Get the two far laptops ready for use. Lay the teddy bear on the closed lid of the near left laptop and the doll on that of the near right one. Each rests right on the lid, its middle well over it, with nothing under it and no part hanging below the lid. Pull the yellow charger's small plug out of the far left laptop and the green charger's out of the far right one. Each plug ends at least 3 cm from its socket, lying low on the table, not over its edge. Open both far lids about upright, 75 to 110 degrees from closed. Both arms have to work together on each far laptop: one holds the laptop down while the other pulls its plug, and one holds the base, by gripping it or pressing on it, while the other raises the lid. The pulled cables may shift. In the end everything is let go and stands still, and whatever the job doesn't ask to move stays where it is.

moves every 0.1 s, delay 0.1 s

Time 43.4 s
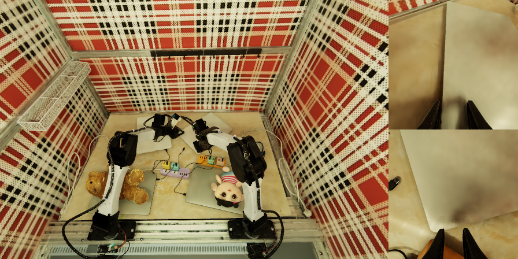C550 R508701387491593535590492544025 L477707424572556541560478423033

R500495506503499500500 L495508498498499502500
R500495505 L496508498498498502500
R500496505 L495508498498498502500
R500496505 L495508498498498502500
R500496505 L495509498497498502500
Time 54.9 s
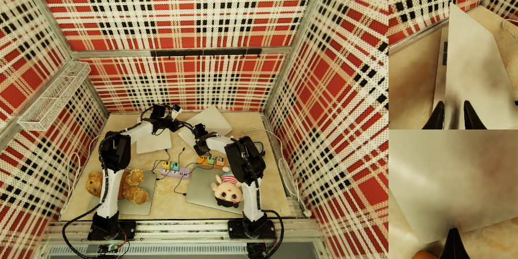C550 R509706388497591542586481548000 L480686421570557544563481425025

R498496496501497499500 L505509498496501498500
R498496496501497499500 L505509498497501498500
R498495496 L505509498497501497500
R497494499 L505509498497501497500
R497494500 L505509498497501498500
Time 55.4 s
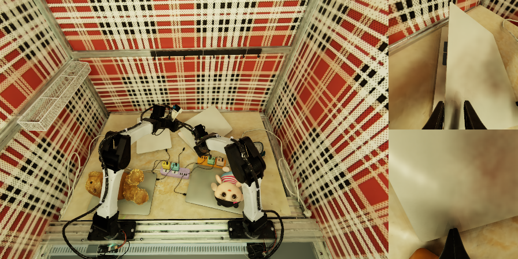C550 R510706387498591541584480550000 L480686421570557544563481425025

R498494501 L505509498497501498500
R498494501 L505509498497501498500
R499494501 L505508499497501498500
R499495501 L504507500
R500497501 L502504500
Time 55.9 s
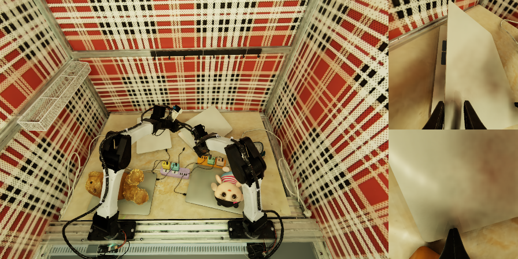C550 R509705387497591542584479550000 L480687420571556542562477425024

L501501501
L500498503
L499497504502499501500
L498497505503498501500
L498496505503498501500
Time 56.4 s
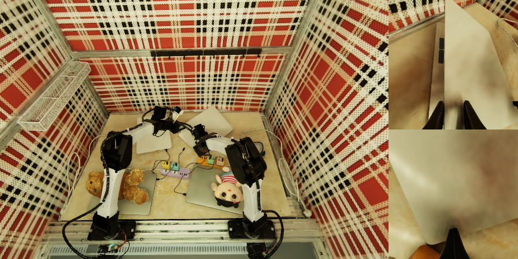C550 R509705387497591542584480550000 L481689419573557539561474425024

L498496505503498501500
L498497505503498501500
L498497505503498501500
L498497505503498501500
R499492497504496495500 L498496503501498499523
R498484493508492490500 L499496502499498498522
R494478490512488485500 L496496503497497496512
R492475490515486483500 L490495505495496495500
R487476493516486482500 L490495504494496493500
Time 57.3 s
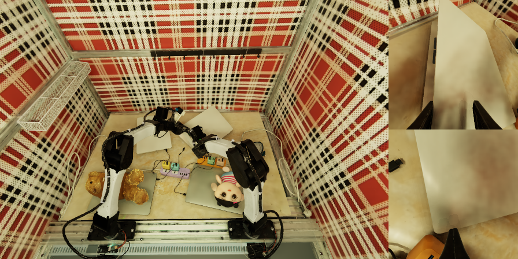C550 R507701383499588547578471556000 L484689418573557538560472425047

R484479494517486481500 L490495502493496492500
R479481499518487481500 L490494501493497492500
R476482501518487481500 L490494500492498491500
R477488510519488481500 L490494499491498491500
R479494518519488481500 L490494499491498491500
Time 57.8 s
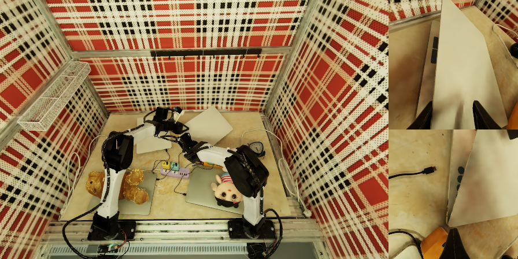C550 R497694378504578562556446563000 L485689417575555536561463430047

R482502525519488481500 L490494499492498491500
R485509528518488481500 L490493499492498491500
R485511528518487481500 L489493501495498492500
R485510527519486481500 L489492503497499494500
R488514522515490486500 L487490506500499496500
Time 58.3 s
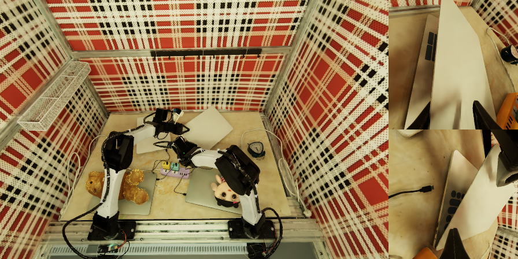C550 R491694385506563577531425559000 L486690414579553531558451435047

R490518518510495491500 L487489508501498497500
R493518516507499496500 L486489509502498497500
R495519515505500498500 L486489509502498497500
R495517517504501499500 L487489510502498498500
R495516520504501500500 L487490510503497499500
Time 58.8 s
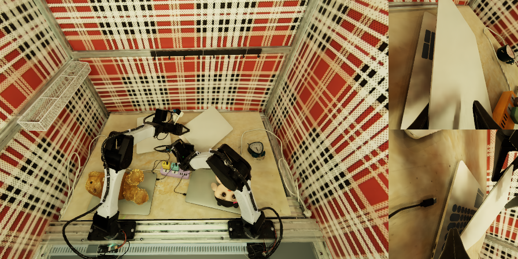C550 R488700389505557582519419555000 L486690413581551529556448435047

R495513522504501500500 L488491511504496500500
R497513523503502501500 L491492510504496500500
R500512522503502501500 L492492509504497501500
R501512521 L493492509503497501500
R502512519 L493493509503497501500
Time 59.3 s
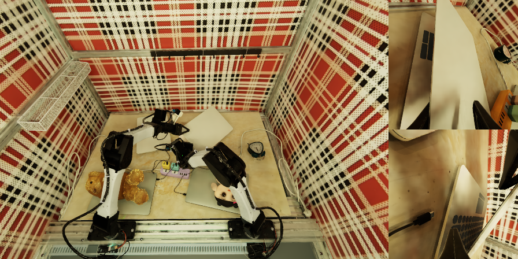C550 R487703395506555583519418553000 L486689413582550528554447435047

R502512519 L495493508503497501500
R502511516 L497493506503497501500
R503509514 L499493505503498501500
R504509513 L500494504502498501500
R505509512 L500497502
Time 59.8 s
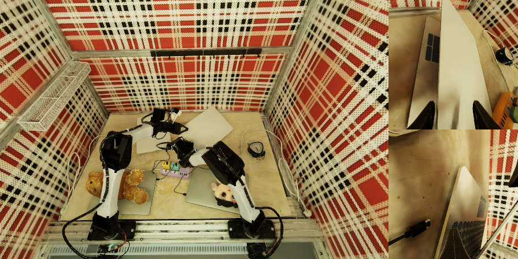C550 R487705397504556583518418554000 L484688415581549531556448435047

R506511511501502499500
R507514509
R507516508500502498500
R508518506499502498500
R508519505499502498500
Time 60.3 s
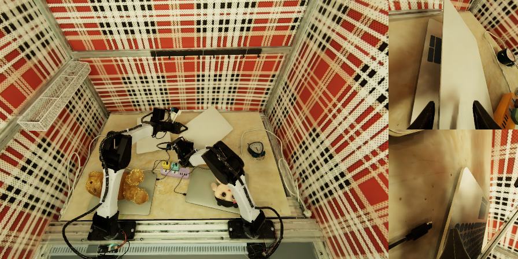C550 R487706398504556583517418555000 L484688415581550532557449436047

R508517505499502498500
R508516505499503498500
R508515506500503498500
R508515505500503498500
R508514505500503498500
R508513506500503498500
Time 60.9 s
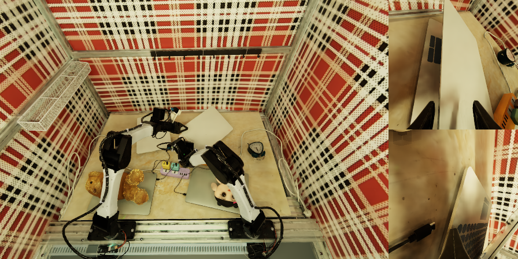C550 R487707398503557582517419556000 L484688415581550532557449436047

R507513505500503498500
R508513504499502498500
R509512501498502497500
R509512499497501497500
R510512499496501497500
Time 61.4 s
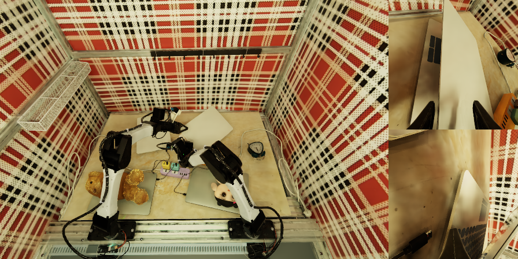C550 R486707399504554584518417553000 L484688415581550532557449436047

R510512499496501497500
R510512499497501497500
R510512499496501497500
R510512498496501497500
R510512499496501497500
R508505500499502498500
R507498501501502500500
R508496502
R509494503
R510494503
R511495504
R511496504
R510496504
R510497504
R510498504
R511501503500502499500
R511504502499502499500
R511504502
R512507501498502498500
R512509500497501497500
R513512499497501497500
R513511499497501497500
R513511499497501497500
R513511499497501497500
R513511499497501497500
R513511499497501497500
R513511499497501497500
R513511499497501497500
R513511499497501497500
R513511499497501497500
R513511499497501497500
R513511499497501497500
R513511499497501497500
R513511499497501497500
R511524494493500495500 L504493499502499499500
R509536488489499493500 L508487498504497497500
R511545484486498492500 L512476497506499495500
R513554480483497490500 L515467497508501494500
R514554478482496490500 L518465496508503494500
R514554477482496491500 L521459493509504494500
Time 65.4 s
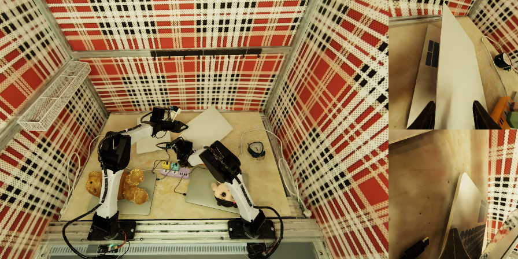C550 R486707401505553585519416551000 L484684415581547534557448436047

R514554475482496491500 L522457490509505495500
R514553475482495491500 L524456487509505495500
R514553474481495491500 L524459484508506497500
R513552473481495491500 L523464483508506499500
R512552472481495491500 L522469482507507500500
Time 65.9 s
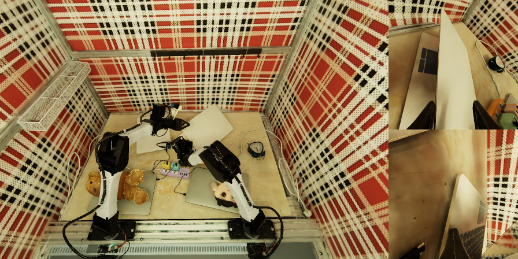C550 R486707402504552585520416550000 L487676414582545535556450434047

R512552472481495491500 L522473481507507501500
R512552472481495491500 L522475480507508502500
R512552472481495491500 L523476479506508502500
R512552472481495491500 L523477477506508503500
R512552472481495490500 L523479476506508503500
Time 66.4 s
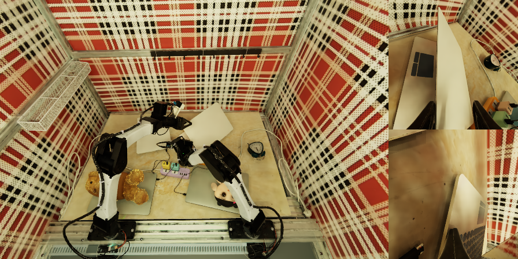C550 R486707402504552585520416550000 L490670410582546534555454430047

R512552471481495490500 L523481475505509503500
R511552471481495490500 L523484475505509503500
R511552471481495490500 L522487475504508504500
R512552471481495490500 L522488474504508504500
R512552471481495490500 L523490473503508504500
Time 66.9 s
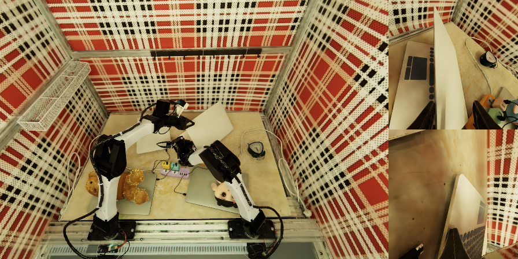C550 R486707402504552585520416550000 L494665406581548533553461425047

R512552471481495490500 L523491472503508504500
R512552471481495490500 L522494472502508504500
R511552471481495490500 L521496472502508505500
R511552471481495490500 L521498472502508505500
R511552471481495490500 L521500471501507505500
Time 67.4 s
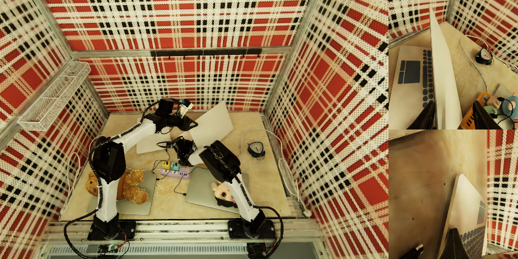C550 R486707402504552585520416550000 L499660400581550531551467420047

R511552471481495490500 L520502470501509506500
R511552471481495490500 L519504470501510507500
R511552471481495490500 L518506470501512507500
R511552471481495490500 L516508470501512508500
R511552471481495490500 L516509469501512508500
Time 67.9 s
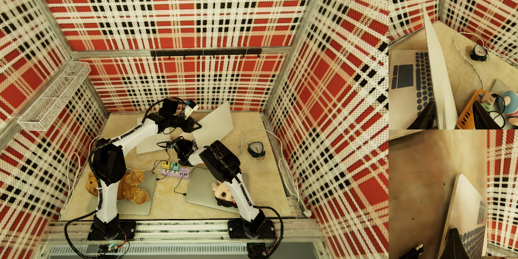C550 R486707402504552585520416550000 L504657395581552528546474415047

R511552471481495490500 L516510469501513508500
R511552471481495490500 L515512469500512508500
R511552471481495490500 L515513469500512508500
R511552471481495490500 L514515470500512509500
R512552471481495490500 L513516470500512509500
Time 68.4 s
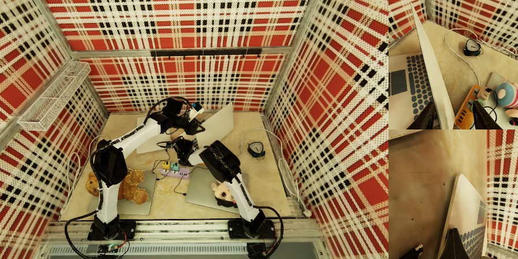C550 R486707402504552585520416550000 L509655388581555522536483408047

R512552471481495490500 L513518470500512509500
R511552471481495490500 L512520472500512509500
R511552471481495490500 L512521473501511509504
R511552471481495490500 L512523473501511509500
R511552471481495490500 L512524474501511509500
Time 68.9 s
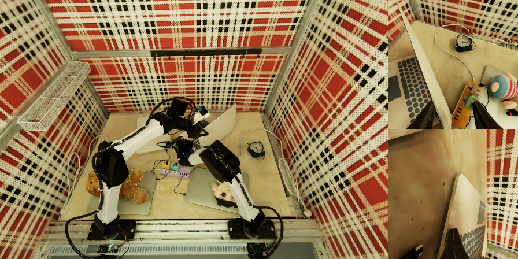C550 R486707402504552585520416550000 L513654382580558517527490404049

R511552471481495490500 L512525475501511509500
R511548472483495491500 L508525481500508509500
R511544474484496492500 L504525487499505508500
R510537477486497493500 L500525494499502507500
R509531479488497493500 L498525498498500507500
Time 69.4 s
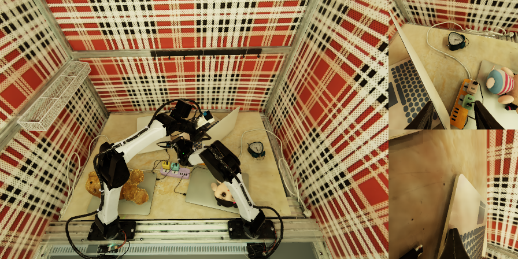C550 R486707402504552585520416550000 L516655376579560513519497402050

R509528480489498494500 L498525499498500507500
R509525481490498495500 L497525500498499507500
R509522482491499495500 L498524501498499506500
R509520483491499495500 L498523502498498506500
R509518484492499495500 L498523503498498506500
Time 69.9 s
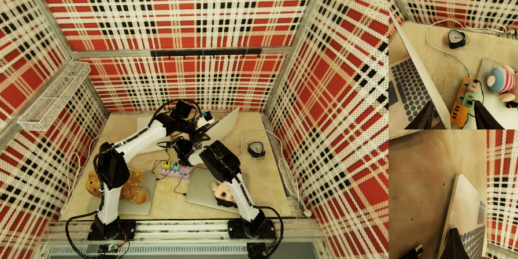C550 R486707402504552585520416550000 L515655376578562513518497402050

R508515485492499496500 L497522503498498506500
R507513486493499496500 L497522504498498506500
R507512485493499496500 L498521504499498505500
R506513485493499496500 L498521504499498505500
R505513485493499496500 L498520504499499504500
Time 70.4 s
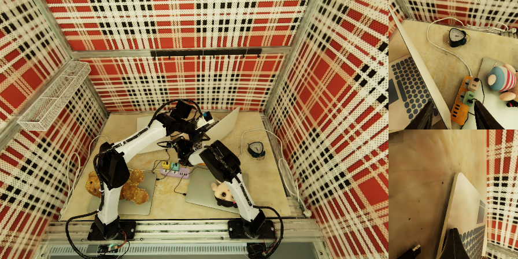C550 R486707403505552585521416550000 L515656377577563514519498402050

R505513485493499496500 L499520503499499504500
R505513485493499496500 L499520503499499504500
R505513485493499496500 L499520503498499504500
R505512485493499496500 L499520503498499504500
R504511487494499497500 L499519502498499504500
R503511487494498497500 L499516501498499503500
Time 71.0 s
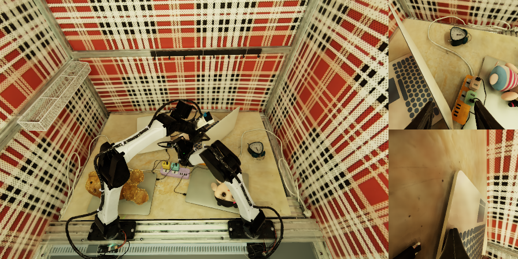C550 R487707402505552585521416550000 L514658377576564514520498402050

R502511489494498497500 L500510500
R500510491495498497500 L500502500
R499510492496498497500 L501498500
R499510492496498497500 L501497500
R499510492496498497500 L501497500
R500510493496498497500 L501497500
R501510493496499497500 L501497500
R501510494496499497500 L501497500
R501510494496499497500 L501498500
R501510494496499498500 L501498500
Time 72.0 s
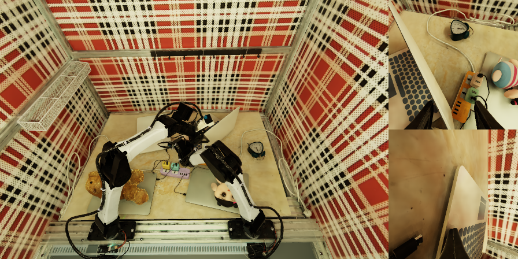C550 R488707401506553585521416551000 L514661377574566514521497402050

R501510494496499498500 L501498500
R501510494496499498500 L501498500
R500510494496498498500 L501498500
R500504496498499499500 L488489501
R499497498500500500500 L476481501501500500500
R499496498 L474479501
R498494498 L466470498497496500500
R497491498 L461462495493491499500
R496491499 L467465492492492499500
R495489499 L464466492490491498500
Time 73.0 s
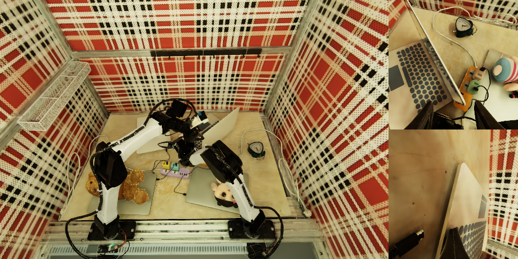C550 R489707400507554584520417552000 L506657379572567516526495404050

R495486501502500502500 L460471494487489498500
R494486501503500502500 L466476495489491498500
R493484501503500503500 L462481500489490498500
R491481502504499503500 L461485502488489498500
R491481502504499503500 L465487501490491498500
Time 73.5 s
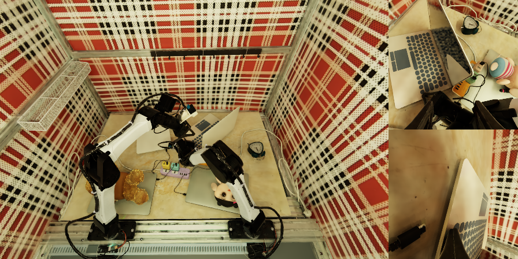C550 R490707399508556582519418554000 L494652381570569517538484409050

R489479503504499504500 L462490505489490498500
R488478503505499504500 L461493505489490497500
R487477503505499505500 L466493503490491497500
R486475504506499505500 L463495505489490497468
R485473504506499506500 L462498504487490498468
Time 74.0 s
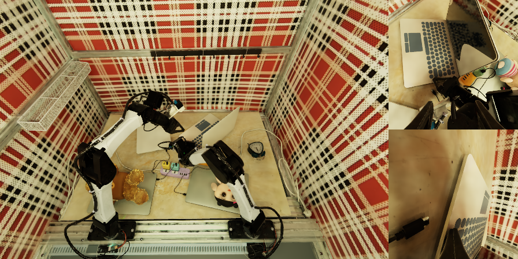C550 R491707398510558581517419556000 L479653387568571520552473419036

R484472505507499506500 L467499502488491498483
R482471505505503511500 L465501505487490498500
R481469506503507516500 L464504507487490498500
R480469507502507517500 L469504506487492498500
R479468507502509520500 L466509508486491498500
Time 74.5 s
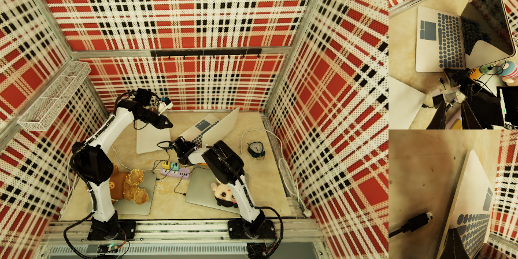C550 R491707396513561578520421558000 L467654392566572521561465429019

R477466507502510522500 L465511508485490498500
R476466508504510521500 L470510505486491498500
R475465509504510522524 L467509507485490498500
R473464510504512523524 L465509507484490498500
R473465511505510522518 L470508505486491497500
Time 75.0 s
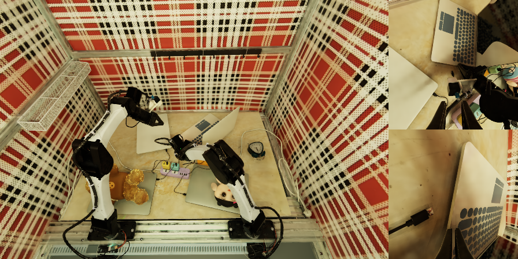C550 R490706394515570570540431561022 L453658399563575521570456443019

R468468506504511522500 L468515504484490497500
R462468505504512523500 L468520503483489497500
R460467507506511522500 L474517503485491497500
R458470505505512523500 L477525501485490497500
R459474503503513523500 L481531500484489497500
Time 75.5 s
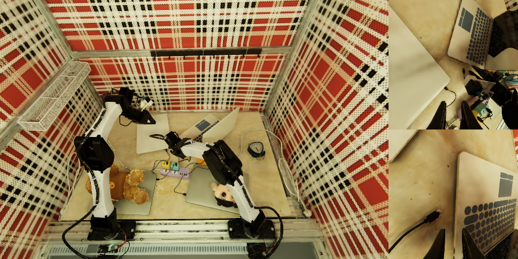C550 R485703391514577563556442559023 L441664404561577519576450458019

R463476506504512521500 L487527498486490497500
R460475504504513522500 L491532498485488497500
R457474502503514524500 L494536497484486498500
R451474501502516526500 L497538497483484498500
R448475500501517527500 L498539498482483499500
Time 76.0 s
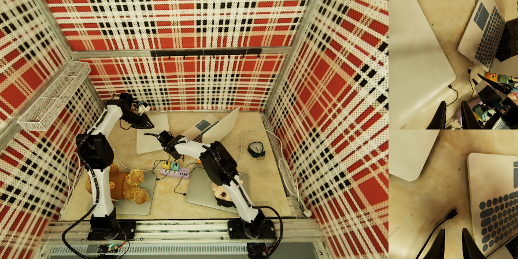C550 R478702386512583554573455552023 L438674404561578516579443477019

R450480501500518527500 L499540499482483499500
R454484502500517527500 L499540498482483500500
R463485506502513522500 L498532497486487500500
R466485508503511521500 L498528496487488501500
R465483512505510520500 L500524496489490501500
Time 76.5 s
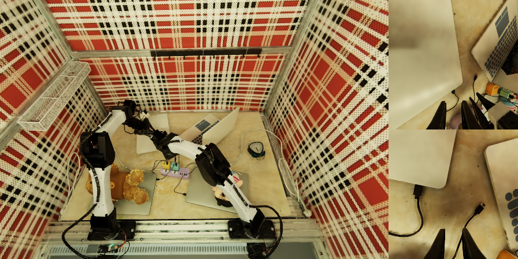C550 R469703381507590544589474539023 L438686405559579514580440501019

R463481514506509520500 L500524495489491501500
R463480516507508519500 L501524493489492501500
R466479516508505517500 L501521493490494501500
R466479515508505517500 L500516492492496501500
R465480515508506518500 L500512493493497501500
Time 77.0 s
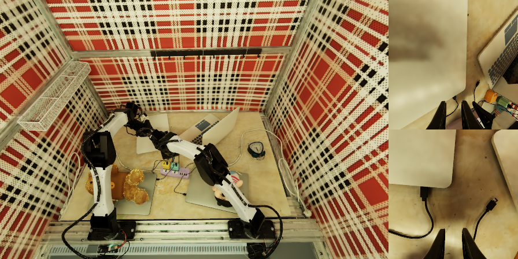C550 R466704380504592538594484529023 L438691406558580514579441513019

R463480516507506518500 L499510492494498501500
R462481516507507519500 L499510491494499501500
R463480517508505518500 L499510491495500501500
R467479516509503516500 L499510491495500501500
R469477518510502514500 L499509491495500501500
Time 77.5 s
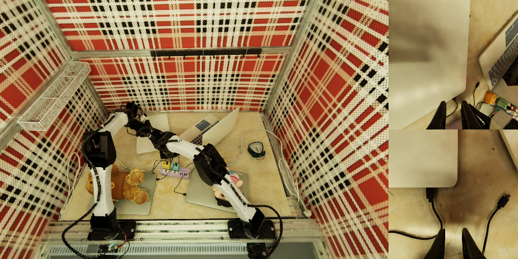C550 R464706379500594534598493521023 L438692406558580514579441515019

R470477519511500513500 L500507493496500501500
R470477519511500512500 L500504495497500500500
R471477520512499511500 L500501497
R473478519511499511500
R479484516509500509500
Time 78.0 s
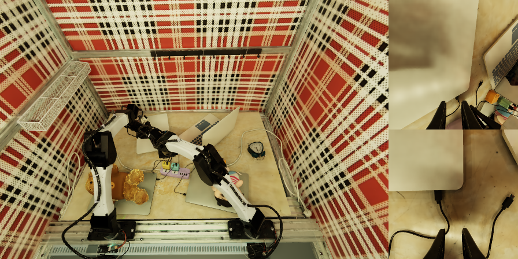C550 R460703379496593536598497520023 L438694404557581511580442517019

R486489514507500506500
R490491512506500505500
R494494509505500503500
R498499505
hold
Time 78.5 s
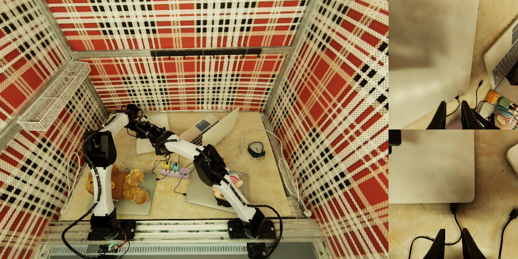C550 R456700383489590542598503520023 L438694404557581511580442517019

R502502499
R503503498
R503503497
R503502498
R502500498
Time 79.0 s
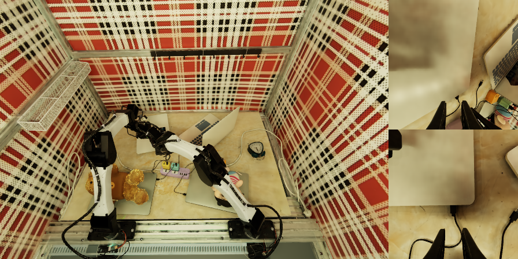C550 R456700383489590543598502519023 L438694404557581511580442517019

hold
R500498499
R500497500
R500497500
R497508505 L501503500
R495519509 L502508500
R494526513 L503512499
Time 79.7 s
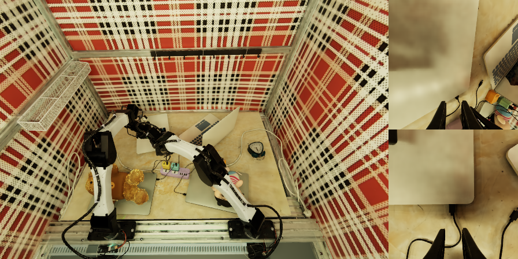C550 R456701383490590543598502520023 L438694404557581511579442517019

R494531515 L503515499
R495526513 L504516500500501500500
R495517513 L505515501
R495507513501501503500 L505516501
R496506512501502503500 L504518500
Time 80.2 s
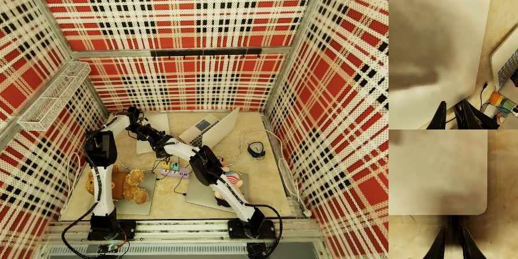C550 R454710385491590542598500521023 L438699403557581510579442518019

R498507508 L504517501
R499507506 L503515502
R499505506 L502513501501501501500
R499505505 L501512500500500502500
R499505505499501501476 L497518498499500504500
